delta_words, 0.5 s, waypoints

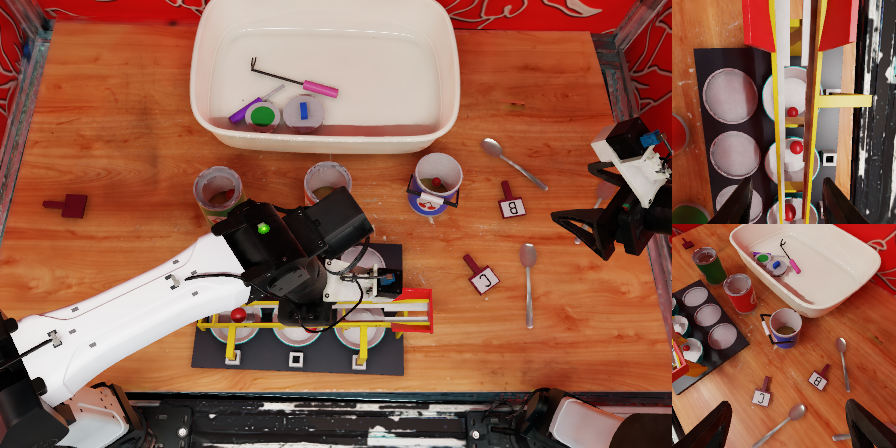R 323 597 287, -59 64 49, 65 2 76, 81. L 6 719 180, 26 97 0, -5 2 -100, 46. Camera 860, 3 93 37, 100 -3 0

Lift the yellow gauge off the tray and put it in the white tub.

R up 1 tipaway 0 open 1 L left 3 down 1 near 7 tipaway 0 open 1
